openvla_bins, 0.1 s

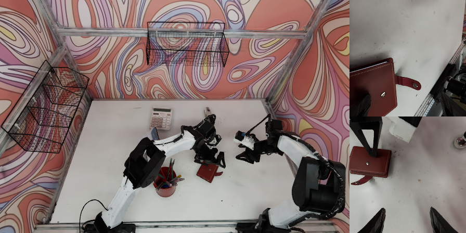R 306 166 893, -56 31 77, 40 -71 58, 60. L 187 225 888, 58 68 44, 67 -9 -73, 93. Camera 891, 1 -63 -77

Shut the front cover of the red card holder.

128 128 128 128 128 128 163 128 131 131 128 128 128 255
